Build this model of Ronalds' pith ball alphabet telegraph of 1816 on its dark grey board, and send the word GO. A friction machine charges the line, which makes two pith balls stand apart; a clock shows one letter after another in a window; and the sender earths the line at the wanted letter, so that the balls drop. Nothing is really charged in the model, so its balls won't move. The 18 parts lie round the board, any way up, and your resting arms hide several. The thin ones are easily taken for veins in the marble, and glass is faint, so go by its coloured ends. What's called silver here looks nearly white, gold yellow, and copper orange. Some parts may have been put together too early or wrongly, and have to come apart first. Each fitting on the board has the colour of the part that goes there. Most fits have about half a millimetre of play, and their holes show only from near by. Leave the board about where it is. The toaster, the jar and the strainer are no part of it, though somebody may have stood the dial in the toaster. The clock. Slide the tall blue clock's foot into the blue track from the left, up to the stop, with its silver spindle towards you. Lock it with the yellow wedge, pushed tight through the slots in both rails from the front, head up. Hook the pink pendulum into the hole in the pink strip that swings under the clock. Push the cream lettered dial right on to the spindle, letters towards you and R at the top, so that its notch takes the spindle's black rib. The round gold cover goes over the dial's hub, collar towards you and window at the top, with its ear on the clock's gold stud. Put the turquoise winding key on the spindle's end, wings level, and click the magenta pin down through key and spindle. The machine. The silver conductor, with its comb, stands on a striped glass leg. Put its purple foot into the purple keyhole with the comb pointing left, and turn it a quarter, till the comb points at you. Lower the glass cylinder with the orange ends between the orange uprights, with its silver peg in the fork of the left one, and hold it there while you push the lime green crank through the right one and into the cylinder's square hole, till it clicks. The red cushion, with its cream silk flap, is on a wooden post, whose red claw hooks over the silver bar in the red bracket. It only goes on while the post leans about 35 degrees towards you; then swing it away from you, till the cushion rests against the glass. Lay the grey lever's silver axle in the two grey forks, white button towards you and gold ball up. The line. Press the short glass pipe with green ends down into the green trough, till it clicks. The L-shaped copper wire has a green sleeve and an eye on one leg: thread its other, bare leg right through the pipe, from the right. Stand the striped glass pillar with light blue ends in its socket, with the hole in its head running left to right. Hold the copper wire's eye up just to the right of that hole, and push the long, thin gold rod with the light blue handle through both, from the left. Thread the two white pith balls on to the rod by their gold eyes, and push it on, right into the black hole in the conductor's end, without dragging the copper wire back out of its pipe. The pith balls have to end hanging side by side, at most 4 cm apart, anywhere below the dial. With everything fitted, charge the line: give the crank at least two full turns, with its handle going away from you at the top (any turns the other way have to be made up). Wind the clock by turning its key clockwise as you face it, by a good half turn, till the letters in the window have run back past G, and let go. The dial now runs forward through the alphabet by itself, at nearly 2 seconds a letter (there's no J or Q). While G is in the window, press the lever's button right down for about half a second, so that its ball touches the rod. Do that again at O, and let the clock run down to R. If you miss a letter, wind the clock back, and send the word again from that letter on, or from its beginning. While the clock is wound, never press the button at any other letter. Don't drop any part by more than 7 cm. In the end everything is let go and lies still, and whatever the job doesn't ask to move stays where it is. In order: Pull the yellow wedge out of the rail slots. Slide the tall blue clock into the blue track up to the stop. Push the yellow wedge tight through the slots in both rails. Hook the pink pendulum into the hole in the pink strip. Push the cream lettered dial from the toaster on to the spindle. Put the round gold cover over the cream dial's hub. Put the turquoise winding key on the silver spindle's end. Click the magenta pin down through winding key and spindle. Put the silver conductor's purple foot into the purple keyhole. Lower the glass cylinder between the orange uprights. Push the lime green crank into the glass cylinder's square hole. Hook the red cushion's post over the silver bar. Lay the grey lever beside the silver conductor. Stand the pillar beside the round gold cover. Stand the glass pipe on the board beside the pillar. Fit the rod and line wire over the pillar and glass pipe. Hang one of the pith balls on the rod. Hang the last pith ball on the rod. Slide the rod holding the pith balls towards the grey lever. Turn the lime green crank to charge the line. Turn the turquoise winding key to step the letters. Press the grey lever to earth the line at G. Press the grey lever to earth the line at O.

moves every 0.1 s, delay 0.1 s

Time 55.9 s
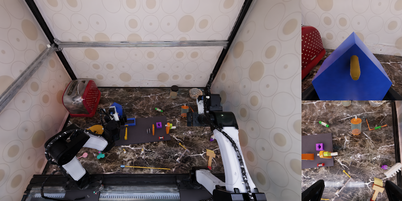C551 R561656343499585552600500501095 L444680376488507599599497512086

L499505499
L501505489
L502505482
L501505478
L499502482
L496501485
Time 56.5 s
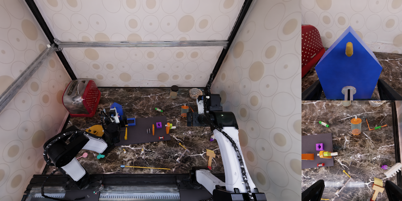C551 R561656343499585552600500501095 L446681372489507599599498511086

L495502486
L496503486
L496503487
L496503488
L496504487
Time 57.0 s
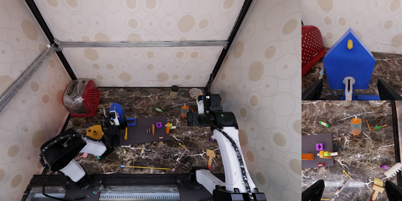C551 R561656343499585552600500501095 L446680367489506599599497511086

L496504488
L495504491
L494505494498499501500
L495505496
L496505496
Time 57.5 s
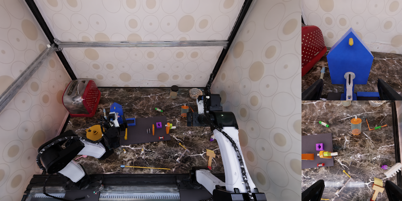C551 R561656343499585552600500501095 L446680365489506599599497512086

L496505496
L496505496
L497504497
L498502498
hold
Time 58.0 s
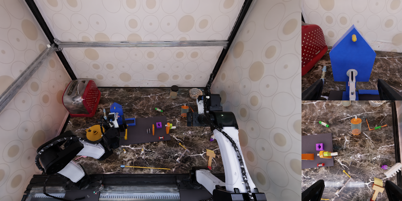C551 R561656343499585552600500501095 L445681364488508599599498512086

hold
hold
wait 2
L499505493492499502500
L498510485483499504500
L498503484480499503500
